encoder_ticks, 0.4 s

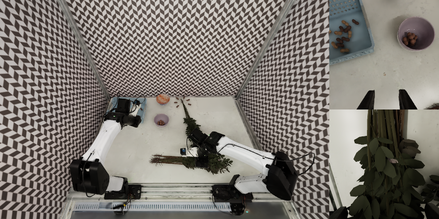R joints 46 79 54 -59 -5 -41, 158 -116 93, 0 14 -99, 100 -5 0, 94. L joints -7 80 71 -47 8 12, 357 240 201, 53 -20 -83, -36 -93 0, 31. Camera -115 55 888, 63 2 -78, 0 -100 -2
2576,2944,2665,1381,1989,1582,94,1965,2957,2858,1515,2135,2181,31

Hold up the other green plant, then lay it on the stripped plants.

2571,2933,2746,1293,1988,1602,95,1962,2938,2843,1516,2144,2182,32
